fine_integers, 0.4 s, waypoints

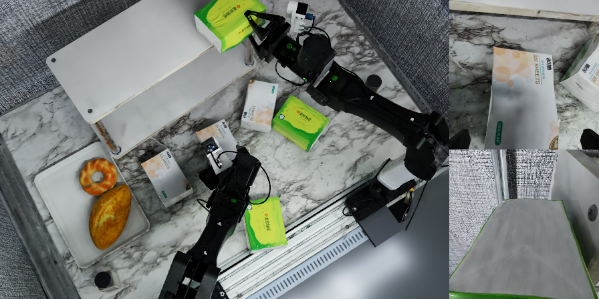R 468 -152 391, 95 31 4, 5 -1 -100, 56. L 292 27 113, 71 -23 -67, -7 -96 26, 90. Camera -46 227 1465, 25 -15 -96, -52 -85 0
46850,-15170,39115,-13185,9371,-10056,5631,29190,2717,11281,26443,538,11179,8958

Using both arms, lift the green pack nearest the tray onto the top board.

46868,-15839,38018,-12734,9532,-10200,8994,29094,2813,11086,26492,507,11121,9000
